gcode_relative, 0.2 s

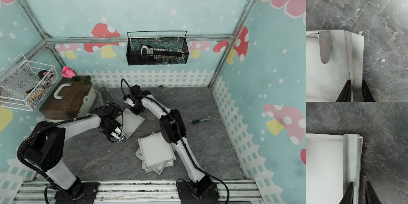R 461 45 44, 21 33 -92, 84 -54 0, 17. L 307 156 24, 12 -11 -99, -76 63 -16, 14. Camera -53 -79 796, 62 0 -78, 0 -100 0

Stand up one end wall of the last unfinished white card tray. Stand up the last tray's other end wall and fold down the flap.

T1 G91 G1 X-1.2 Y1.1 Z-4.4 A0.0 B0.0 C0.0 S16.9
T2 G91 G1 X0.0 Y0.0 Z0.0 A0.0 B0.0 C0.0 S9.7
